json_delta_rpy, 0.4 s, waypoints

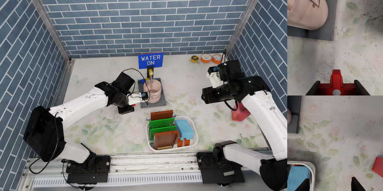R 236 -265 213, 45 8 -89, 17 -98 0, 59. L 255 108 123, 30 -25 -92, -95 -18 -26, 51. Camera -179 35 836, 57 0 -82, -3 -100 -2

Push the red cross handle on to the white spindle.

{"right": {"position": {"x": 0.0, "y": 0.0, "z": -0.1}}, "left": {"position": {"x": 108.7, "y": -83.6, "z": 77.0}, "rotation": {"roll": 6.8, "pitch": -24.5, "yaw": -5.5}, "grip": 0.11}}
